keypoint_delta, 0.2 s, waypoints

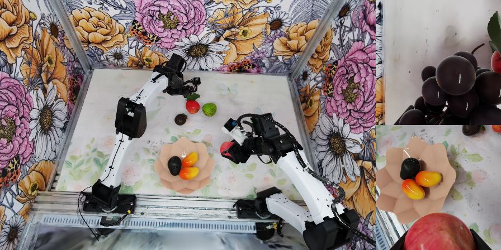R 171 789 366, -59 77 25, 60 21 77, 61. L -17 896 748, 24 87 42, 9 41 -91, 50. Camera 982, 2 86 51, 100 -2 0

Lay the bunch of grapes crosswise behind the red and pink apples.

R500500500514505518486495482 L511525508490483544496516469
